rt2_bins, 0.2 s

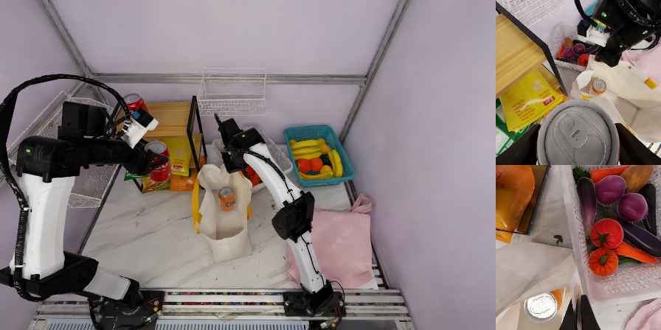R 427 -35 209, 37 12 -92, 38 -93 3, 3. L 302 176 422, 56 -50 -66, -68 -74 -2, 66. Camera -108 -78 883, 63 0 -78, 0 -100 1

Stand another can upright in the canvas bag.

0 128 128 128 128 128 128 255 112 96 119 130 134 88 91
